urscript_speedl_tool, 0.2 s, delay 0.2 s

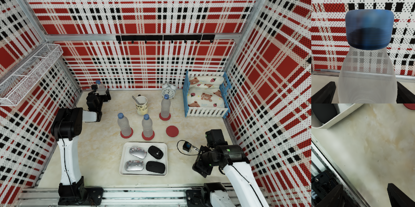R 201 673 184, -22 96 16, 54 -2 84, 65. L -399 678 684, -9 4 99, 100 0 9, 85. Camera 796, 0 77 64, 100 0 0

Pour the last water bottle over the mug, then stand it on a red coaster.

speedl(in_tool([0.000, 0.000, 0.000, 0.00, 0.00, 0.00]), a=5) # right
rq_move(62) # right
speedl(in_tool([0.002, -0.002, -0.001, 0.00, 0.00, 0.00]), a=5) # left
rq_move(1) # left
